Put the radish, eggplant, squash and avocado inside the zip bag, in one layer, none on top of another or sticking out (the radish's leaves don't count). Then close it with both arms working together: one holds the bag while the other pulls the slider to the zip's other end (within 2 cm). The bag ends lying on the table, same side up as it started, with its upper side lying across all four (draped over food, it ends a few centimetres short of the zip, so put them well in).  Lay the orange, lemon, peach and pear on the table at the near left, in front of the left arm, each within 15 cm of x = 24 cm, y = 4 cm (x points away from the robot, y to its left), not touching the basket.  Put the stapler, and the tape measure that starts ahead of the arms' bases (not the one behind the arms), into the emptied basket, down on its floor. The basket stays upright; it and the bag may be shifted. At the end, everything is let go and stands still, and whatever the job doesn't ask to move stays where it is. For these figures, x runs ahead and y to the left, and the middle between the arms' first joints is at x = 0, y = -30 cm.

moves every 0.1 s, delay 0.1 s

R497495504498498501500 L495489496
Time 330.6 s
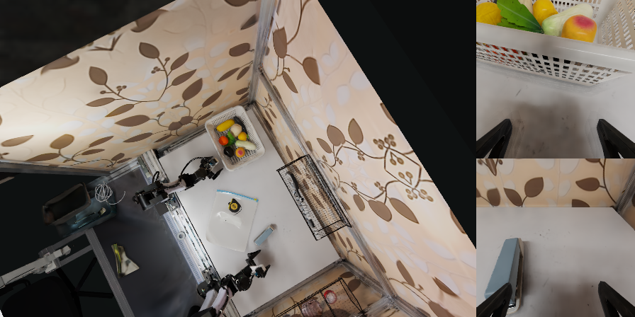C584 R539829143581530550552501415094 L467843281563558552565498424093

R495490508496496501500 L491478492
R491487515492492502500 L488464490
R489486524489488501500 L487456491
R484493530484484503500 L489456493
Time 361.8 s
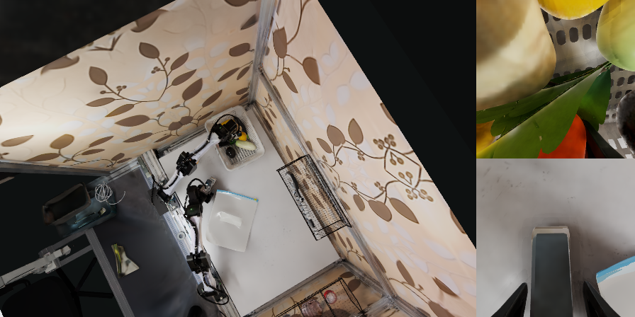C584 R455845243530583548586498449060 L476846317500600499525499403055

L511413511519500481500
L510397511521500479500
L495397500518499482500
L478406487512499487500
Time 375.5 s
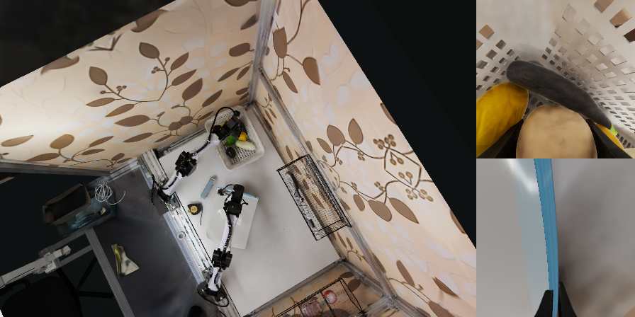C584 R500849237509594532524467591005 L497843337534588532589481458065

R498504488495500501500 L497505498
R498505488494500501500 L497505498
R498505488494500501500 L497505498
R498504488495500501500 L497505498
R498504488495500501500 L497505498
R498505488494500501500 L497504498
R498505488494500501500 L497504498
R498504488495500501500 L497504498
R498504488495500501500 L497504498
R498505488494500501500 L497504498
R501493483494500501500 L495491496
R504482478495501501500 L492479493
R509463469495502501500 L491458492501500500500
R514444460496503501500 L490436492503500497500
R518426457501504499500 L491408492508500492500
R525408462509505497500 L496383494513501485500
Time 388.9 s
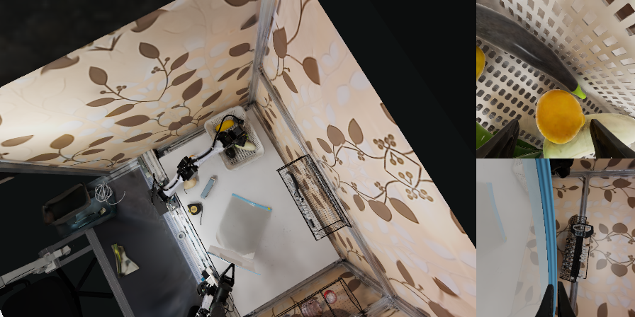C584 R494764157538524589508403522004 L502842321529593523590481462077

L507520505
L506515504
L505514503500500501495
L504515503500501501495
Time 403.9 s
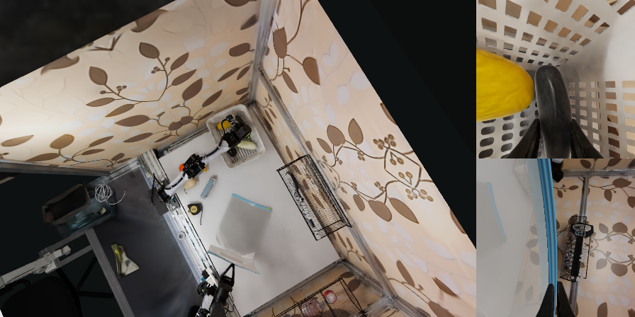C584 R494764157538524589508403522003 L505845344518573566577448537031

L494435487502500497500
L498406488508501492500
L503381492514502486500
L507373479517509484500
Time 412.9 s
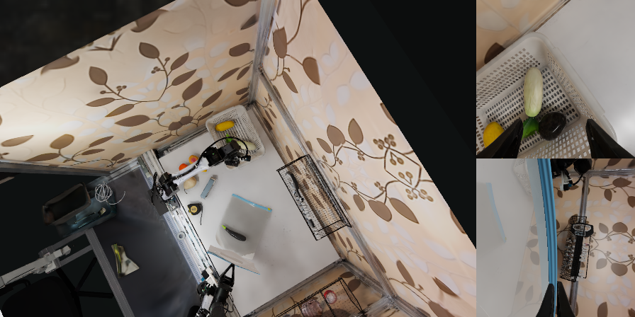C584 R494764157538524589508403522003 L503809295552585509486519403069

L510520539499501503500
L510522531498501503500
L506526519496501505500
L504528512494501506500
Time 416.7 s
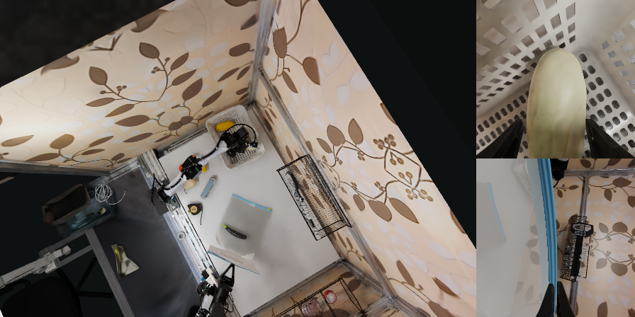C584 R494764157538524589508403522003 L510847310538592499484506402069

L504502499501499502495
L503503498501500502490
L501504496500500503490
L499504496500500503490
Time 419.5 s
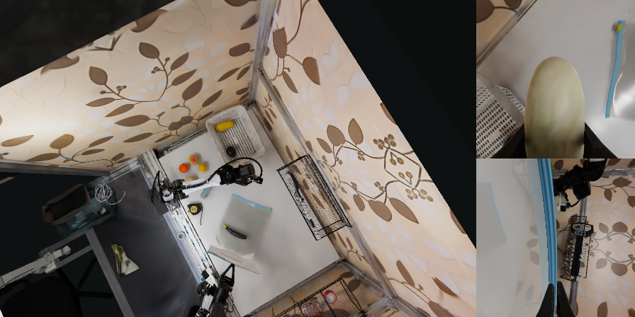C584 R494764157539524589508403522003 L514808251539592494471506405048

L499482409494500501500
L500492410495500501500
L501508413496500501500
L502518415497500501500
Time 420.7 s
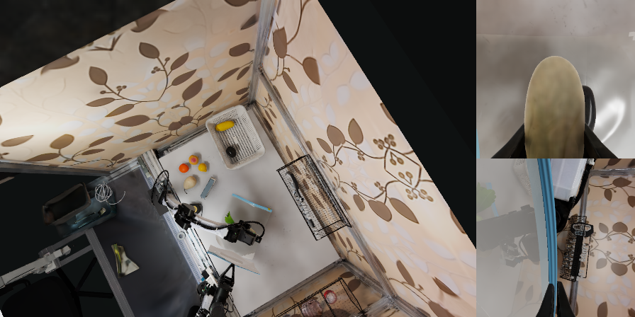C584 R494764157539524589508403522003 L510836181525596484460495408048

L519526499498498492500
L517525500498498493500
L514522501498498494500
L512517501499498495500
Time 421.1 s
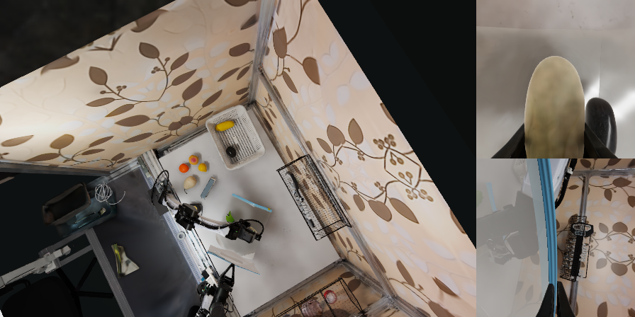C584 R494764157539524589508403522003 L511845181527595484460496408048

L512509501499498495500
L511503502499498495500
L510501502499499496500
L508502502499499497500
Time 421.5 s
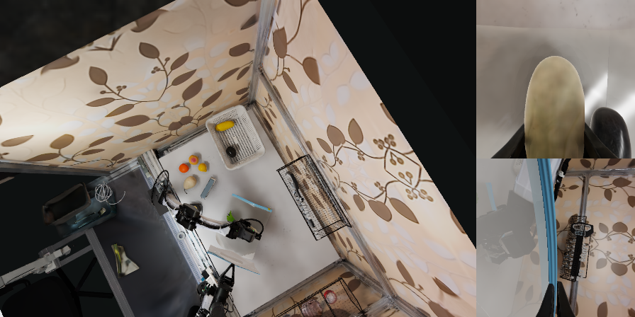C584 R494764157539524589508403522003 L513847181529594483461496408048

L507501503499499497514
L507501503499499498514
L505501503500499498510
L504500503
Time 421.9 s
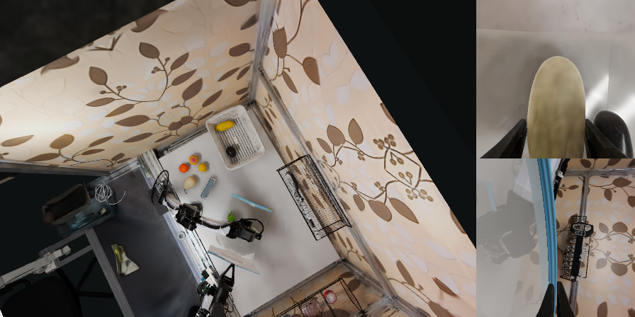C584 R494764157539524589508403522003 L514847181531594483461496408060

L502501501
hold
hold
L499502501
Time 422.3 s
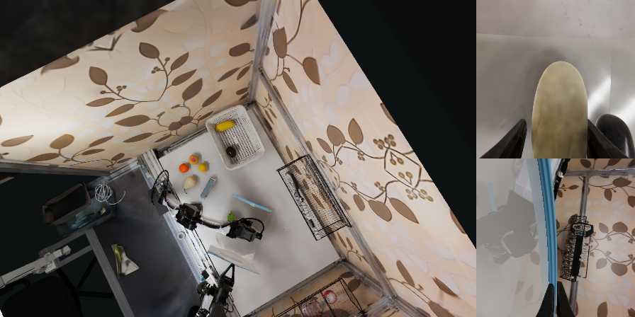C584 R494764157539524589508403522003 L515847181532593483462496408061

hold
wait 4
L497487501
L495475502
L493454503
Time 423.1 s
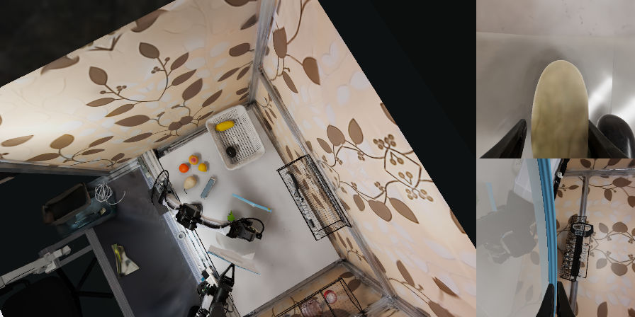C584 R494764157539524589508403522003 L514848182531594484462496408061

L494432503
L494420525500496496500
L489417548502493495500
L481430575504489495500
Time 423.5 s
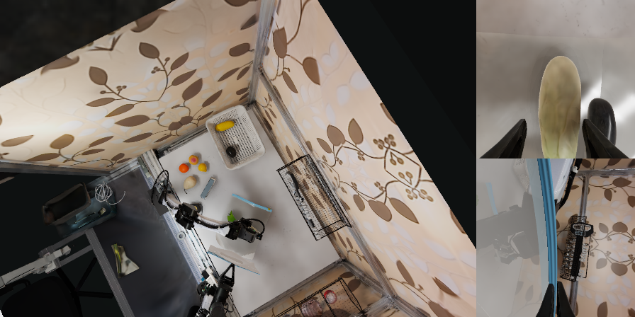C584 R494764157539524589508403522003 L513834186530594485464497407061

L477446589506487496500
L472462593508487498500
L474468589509488498500
L475467586509489497505
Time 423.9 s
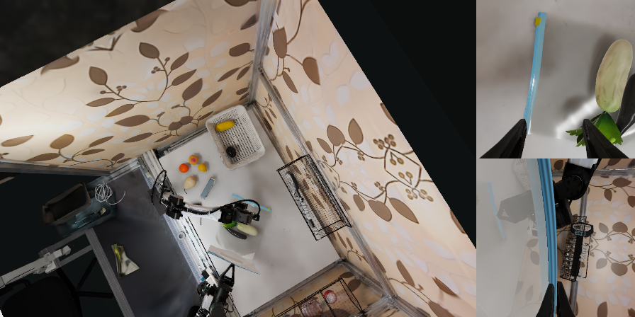C584 R494764157539524589508403522003 L506823217533594497482503402061

L475465586509489496505
L475464587509489496500
L475466587509489496500
L475472586509489497500
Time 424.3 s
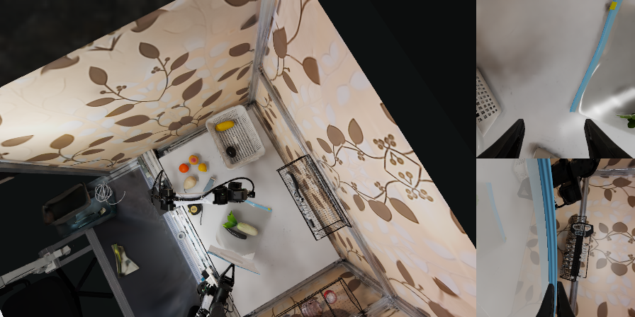C584 R494764157539524589508403522003 L500816247534593510499511401065

L473477585510490499500
L473482585510490500500
L474482585510490500500
L477482586511490500500
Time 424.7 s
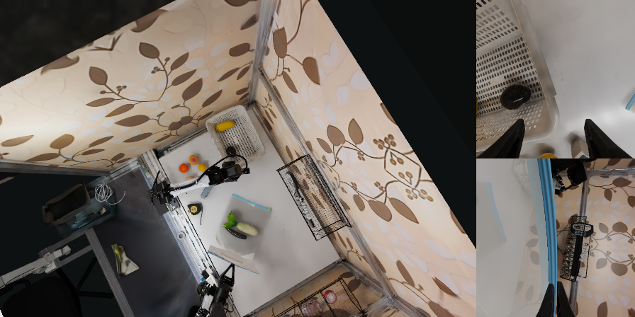C584 R494764157539524589508403522003 L491815276530593523515519403065

L481483587511490500500
L484487587511490501500
L484491587510490502500
L485490581510491502500
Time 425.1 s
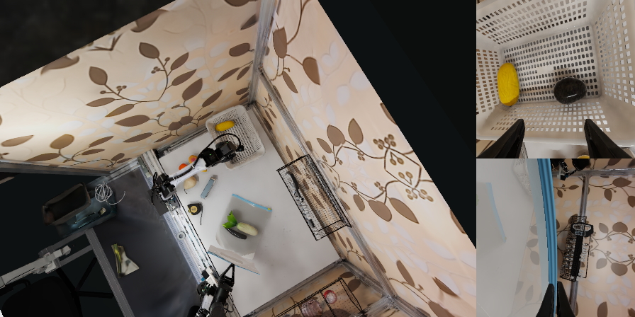C584 R494764157539524589508403522003 L484813306524591535529528408065

L485488575509492502500
L487489561508493502500
L489490551506494502500
L491495537504496503500
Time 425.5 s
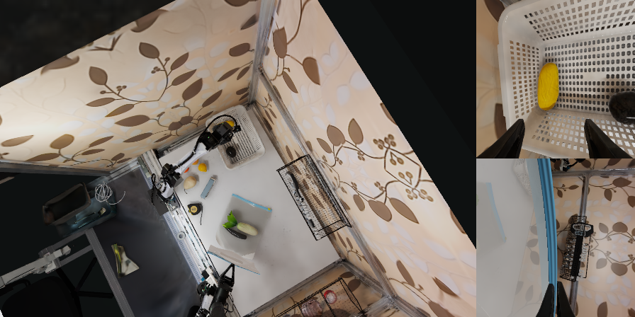C584 R494764157539524589508403522003 L480814329518588544538535414065

L493498528502497503500
L495501515500499503500
L497502506499500503500
L499498500
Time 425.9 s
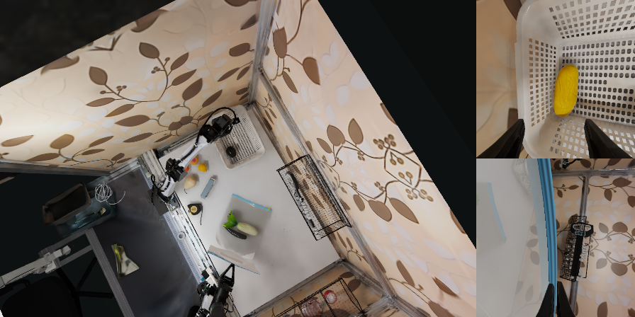C584 R494764157539524589508403522003 L478817336514589544540536415065

L500493499
L501490500
L502489500
L502488501
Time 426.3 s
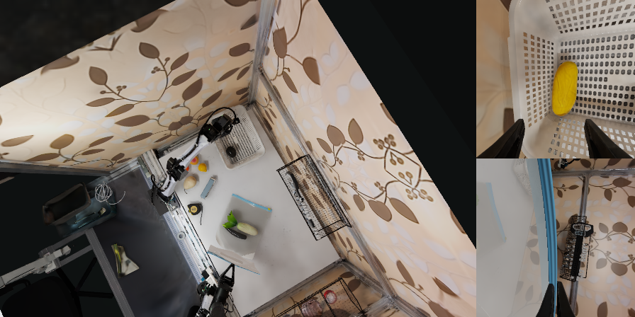C584 R494764157539524589508403522003 L477818336513590543539535415065

L502489501
L502490501
L501495499
L500498499
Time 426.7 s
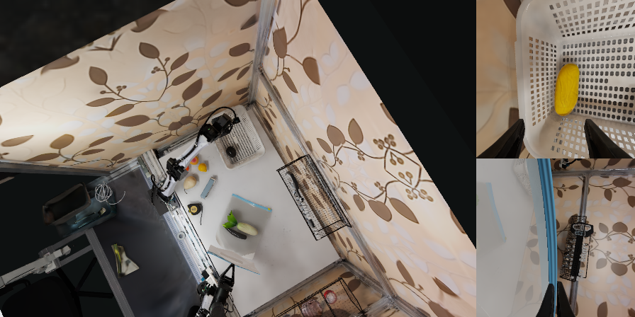C584 R494764157539524589508403522003 L478816336514589544539536415065

L501498499
L501498499
L501498499
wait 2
L500510500499500502500
L500521501498500504500
L499538502496500507500
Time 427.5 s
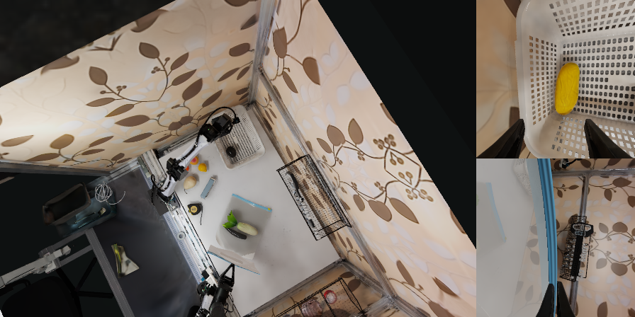C584 R494764157539524589508403522003 L477816337513589544539537415065

L498554503494500509500
L498560506494500509500
L499559507495500507500
L500550510497500504500
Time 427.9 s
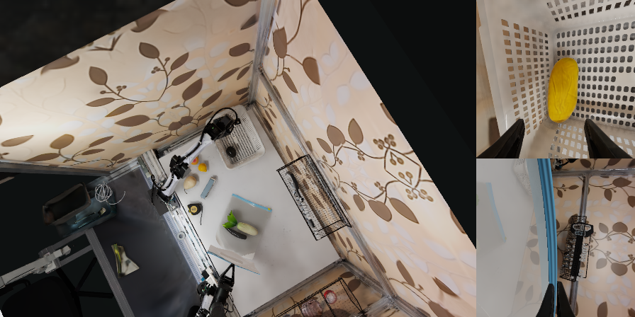C584 R494764157539524589508403522003 L477830337505592539536535413065

L502543512
L501536513
L499532513
L497527511
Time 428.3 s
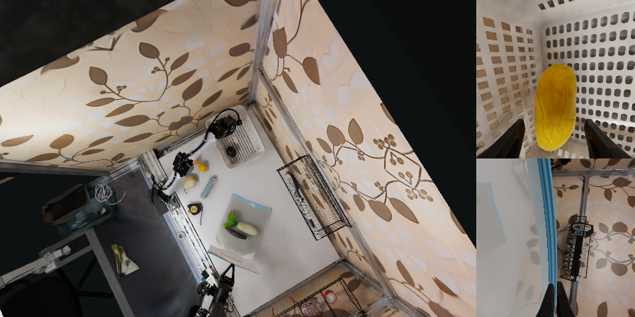C584 R494764157539524589508403522003 L479840340505592538534535413065

L496523509
L496518506
L496515504
L495515504498499501495
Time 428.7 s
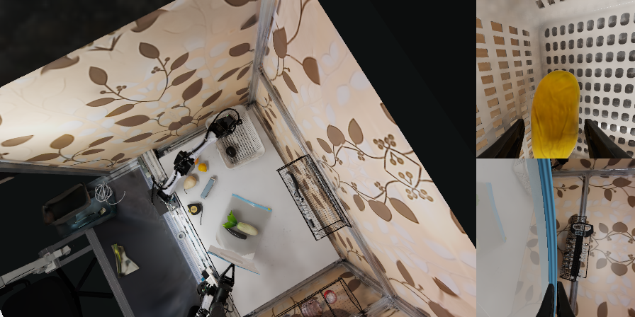C584 R494764157539524589508403522003 L479842341505592539534535413065

L495515503498499501495
L495514503498499501490
L496510502499499501490
L497506502500499500490
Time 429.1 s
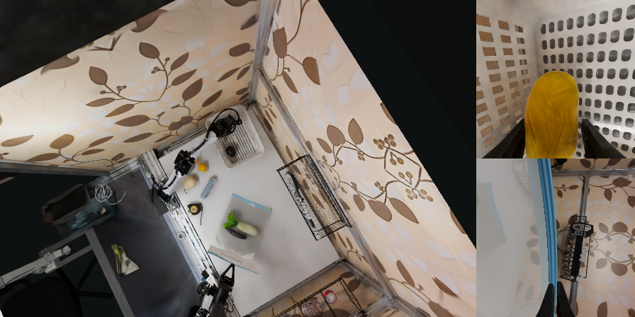C584 R494764157539524589508403522003 L478845342504592538535535413053

L497505500499499501490
L498504499499500501490
L498503498499500501490
L498503498499500501490
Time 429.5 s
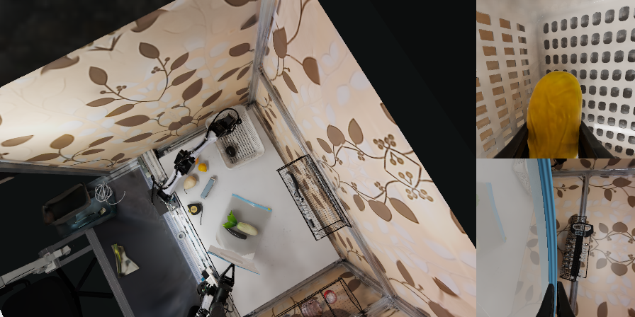C584 R494764157539524589508403522003 L478845342504592539535535413045

L498503498499500501495
L498503498499500501495
L498502498499500501495
L498502499499500501505
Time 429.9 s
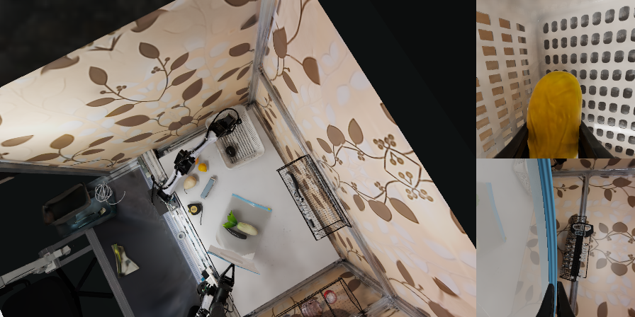C584 R494764157539524589508403522003 L478846342504592538535535413045

L498502499
L498502499
L498502498
L498502499
L498501499
L498501499
L499501499
L499501499
L499501499
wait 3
L499488496500500500500
L498475494501500499500
L499455493504500497500
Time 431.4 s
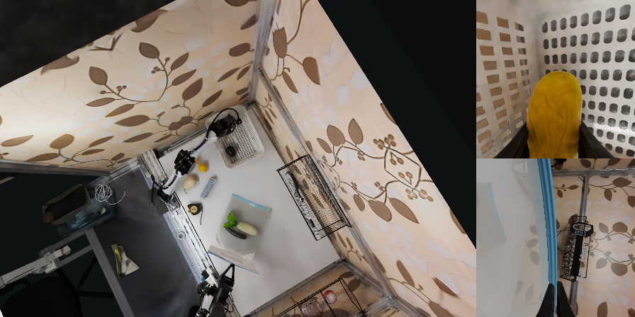C584 R494764157539524589508403522003 L478846342504592538535535413045

L500435492507500494500
L502408493512500489500
L507385498519500484500
L517376484520503481500
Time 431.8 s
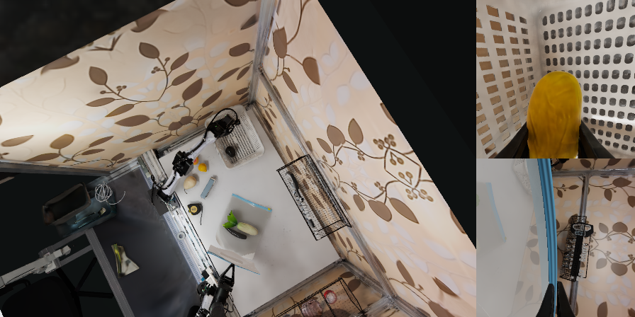C584 R494764157539524589508403522003 L475834339504592538535535413045

L525380467519506480500
L532412440511511484500
L541442418503514488500
L543464408498516491500
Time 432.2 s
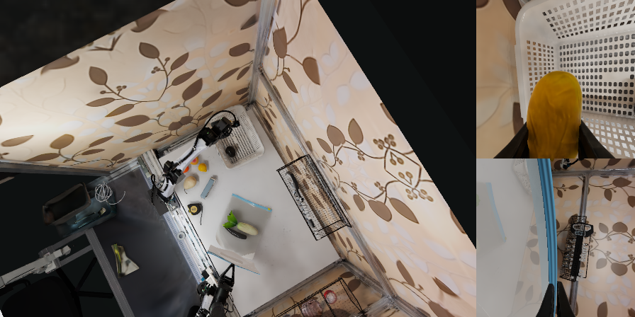C584 R494764157539524589508403522003 L480810326516587546531540414045

L542473407494516492500
L538473408493515491500
L537469407493514489500
L535467405492514489500
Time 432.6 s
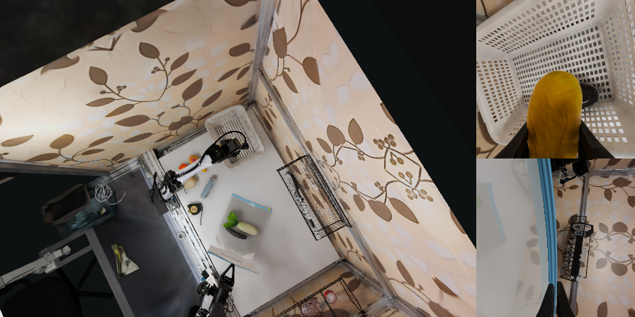C584 R494764157539524589508403522003 L492812297520592533514531406045

L535467404491514489500
L535469404490513489500
L536469405490513488500
L538473405489513487500
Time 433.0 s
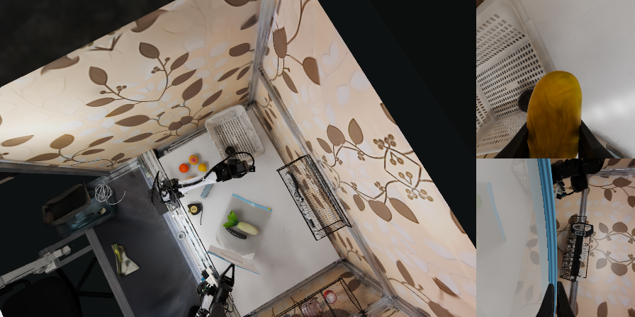C584 R494764157539524589508403522003 L501810268524595520498521402045

L538482404489513488500
L538495405488512488500
L539503405488512488500
L541504405488511487500
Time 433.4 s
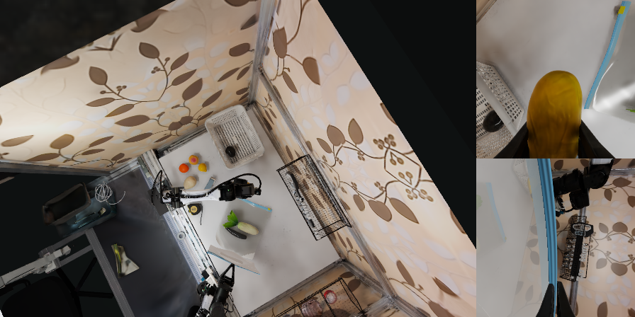C584 R494764157539524589508403522003 L509812239529596507483513402045

L544504405488511485500
L545504404487512484500
L547500404486512483500
L544504416487510485500
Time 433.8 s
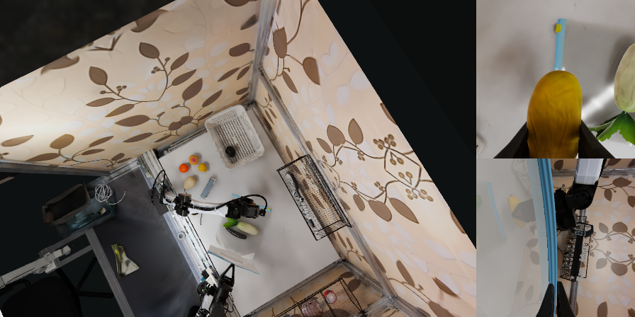C584 R494764157539524589508403522003 L517822212530595496470505405045

L540511427489508487500
L529519451492504492500
L521522469494502495500
L518515482495500495500
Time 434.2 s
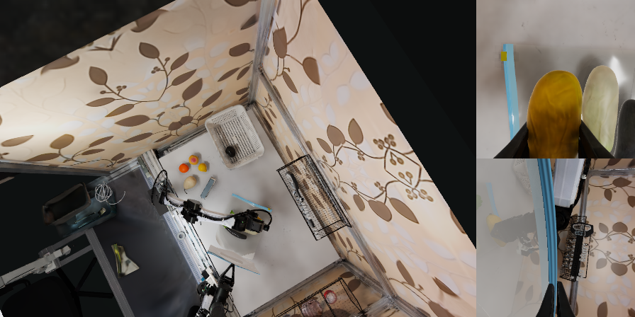C584 R494764157539524589508403522003 L522837196526596490463500407045

L518509486495500494500
L517505486496500494500
L516506487496500495500
L516502487496500495500
